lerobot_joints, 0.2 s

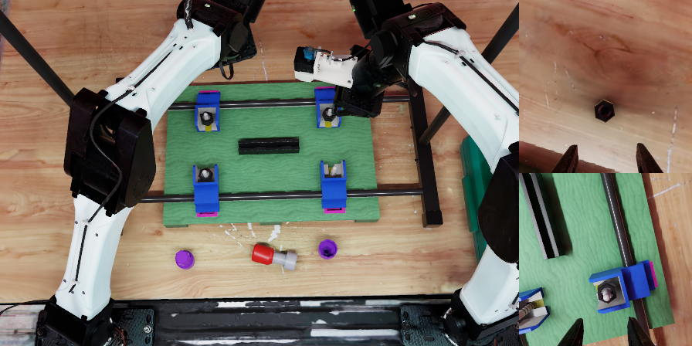R joints 22 110 91 -60 -17 -53, 366 -115 115, 8 33 -94, 97 -25 0, 38. L joints -30 138 120 -51 -21 -42, 509 94 59, 45 15 -88, 30 -96 -1, 45. Camera -7 3 846, 32 3 -95, -1 -100 -3
{"right_j1.pos": 21.9, "right_j2.pos": 109.6, "right_j3.pos": 91.0, "right_j4.pos": -59.8, "right_j5.pos": -16.7, "right_j6.pos": -53.0, "right_grip.pos": 40, "left_j1.pos": -29.5, "left_j2.pos": 138.0, "left_j3.pos": 119.6, "left_j4.pos": -51.3, "left_j5.pos": -20.7, "left_j6.pos": -41.8, "left_grip.pos": 47}

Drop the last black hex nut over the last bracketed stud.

{"right_j1.pos": 21.8, "right_j2.pos": 109.0, "right_j3.pos": 91.2, "right_j4.pos": -59.8, "right_j5.pos": -16.6, "right_j6.pos": -53.1, "right_grip.pos": 40, "left_j1.pos": -28.7, "left_j2.pos": 138.6, "left_j3.pos": 120.2, "left_j4.pos": -49.9, "left_j5.pos": -21.8, "left_j6.pos": -42.1, "left_grip.pos": 48}
